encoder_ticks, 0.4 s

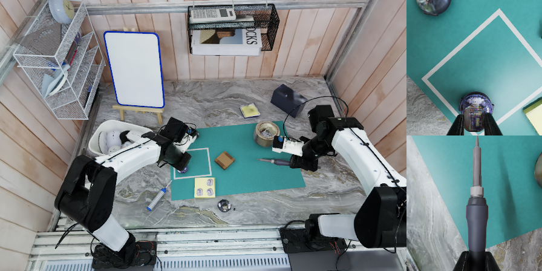R joints -2 74 56 -67 -14 -70, 225 -271 122, 11 26 -96, 93 -38 0, 15. L joints -31 94 58 -34 1 7, 301 113 57, 28 -21 -94, -64 -77 -2, 19. Camera -141 43 871, 56 -2 -83, -7 -100 -2
2021,2889,2691,1287,1883,1254,15,1691,3120,2711,1666,2061,2131,19

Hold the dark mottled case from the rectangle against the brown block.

2021,2889,2691,1287,1883,1254,0,1709,3146,2691,1692,2081,2169,8
